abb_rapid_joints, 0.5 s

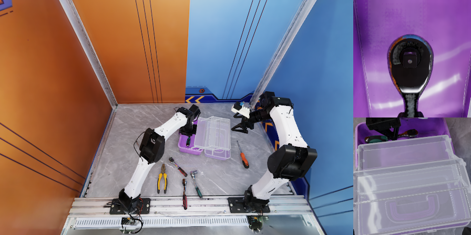R joints -10 99 102 -83 -42 -75, 350 -256 253, 25 63 -74, 93 -38 0, 93. L joints -39 136 127 -69 4 -26, 392 -22 75, 11 -16 -98, -23 -96 14, 11. Camera -142 63 873, 65 0 -76, -1 -100 -1
T_ROB_R: MoveAbsJ [-10.4,99.0,101.7,-83.2,-41.6,-74.6], vmax, fine, tool0;
T_ROB_R: g_MoveTo 93.2;
T_ROB_L: MoveAbsJ [-38.8,136.4,126.7,-68.8,4.1,-25.8], vmax, fine, tool0;
T_ROB_L: g_MoveTo 10.8;

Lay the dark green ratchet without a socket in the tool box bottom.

T_ROB_R: g_MoveTo 93.0;
T_ROB_L: MoveAbsJ [-37.4,139.0,120.4,-58.7,13.6,-25.8], vmax, fine, tool0;
T_ROB_L: g_MoveTo 0.0;
